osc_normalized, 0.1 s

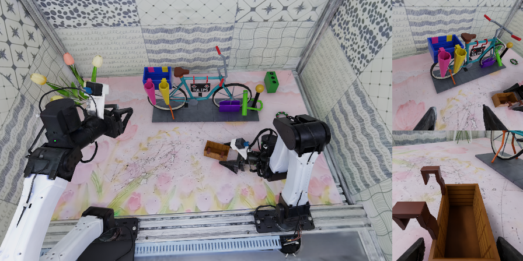R 263 -129 25, 33 91 -26, 94 -34 -2, 76. L 288 206 319, 79 -47 -39, -45 -88 16, 49. Camera -117 2 858, 51 -2 -86, -5 -100 -1

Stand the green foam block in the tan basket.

[-0.014, -0.034, 0.012, 0.000, 0.000, 0.000, -0.74, 0.000, 0.000, 0.000, 0.000, 0.000, 0.000, -0.14]
